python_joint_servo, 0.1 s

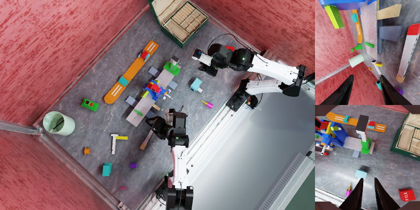R joints 20 61 61 -56 -1 0, 257 -211 203, 52 19 -83, 34 -94 0, 22. L joints -53 74 44 -31 -51 49, 269 161 139, 80 22 -55, -58 10 -81, 55. Camera 149 255 1323, 13 -16 -98, -77 -64 0
right.servo_j([0.341, 1.071, 1.066, -0.976, -0.014, -0.004])
right.gripper.move(0.022)
left.servo_j([-0.921, 1.289, 0.762, -0.543, -0.884, 0.853])
left.gripper.move(0.055)

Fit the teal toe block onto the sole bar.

left.servo_j([-0.772, 1.245, 0.828, -0.732, -0.765, 0.847])
